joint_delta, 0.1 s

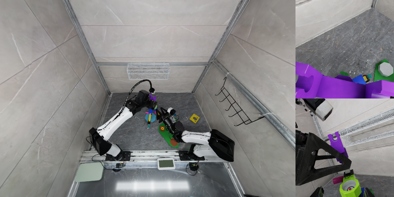R joints 54 77 25 69 22 14, 273 -33 304, 82 50 27, 57 -75 -33, 53. L joints -40 86 89 -38 -5 0, 349 32 329, 67 -46 -58, -59 -81 -4, 95. Camera -122 65 910, 65 -1 -76, -1 -100 0

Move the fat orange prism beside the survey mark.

R500500500500500500501 L501491510540502499501
